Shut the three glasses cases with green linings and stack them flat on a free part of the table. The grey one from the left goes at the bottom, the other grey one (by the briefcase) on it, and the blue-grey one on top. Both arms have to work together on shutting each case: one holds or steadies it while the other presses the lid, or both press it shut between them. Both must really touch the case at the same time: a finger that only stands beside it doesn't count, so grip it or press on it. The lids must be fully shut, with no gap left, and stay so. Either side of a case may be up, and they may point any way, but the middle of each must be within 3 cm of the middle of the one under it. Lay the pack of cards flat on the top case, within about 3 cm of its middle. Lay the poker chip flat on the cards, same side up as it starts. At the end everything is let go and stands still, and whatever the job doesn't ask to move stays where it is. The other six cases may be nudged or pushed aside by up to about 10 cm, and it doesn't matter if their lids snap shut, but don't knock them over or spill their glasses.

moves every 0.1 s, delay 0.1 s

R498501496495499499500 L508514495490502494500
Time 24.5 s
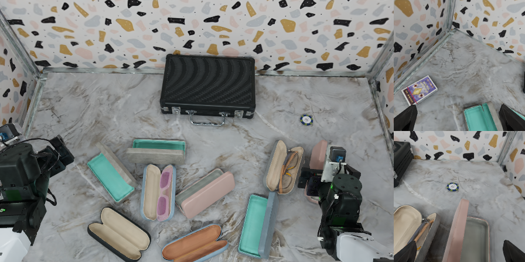C560 R583706347515541590599492487092 L406680346475550583588476541092

R495503491490498497500 L516528491480504488500
R478488492491493494500 L526535492468506480500
R461471497494488491500 L533532496461506474500
R440467500495481488500 L538529499456504470500
R429473499494477486500 L542530497452502467500
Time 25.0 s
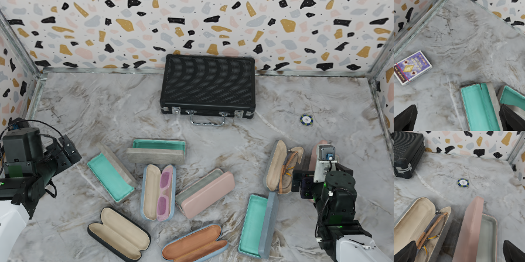C560 R571700346506546589599485501092 L414690348492580560586474545092

R424485495492475484460 L542531495450499467500
R423491493492474483460 L541529493449496468500
R423493494493474483460 L535524496457495474500
R422494495494473483460 L529520500464495479500
R421495495496473483460 L520511496475497486500
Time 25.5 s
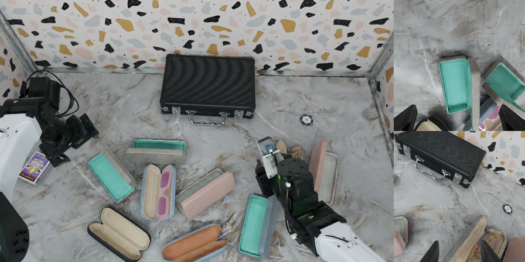C560 R532694346478555580584470544014 L426703358522597510576476561092

R421495494497472483477 L513504494484498492500
R420496494498471483495 L509499488490499495500
R420497494498470483500 L506496489493499497500
R419499493498469483500 L505497492494499498500
R418501490498468483500 L504498493495499498500
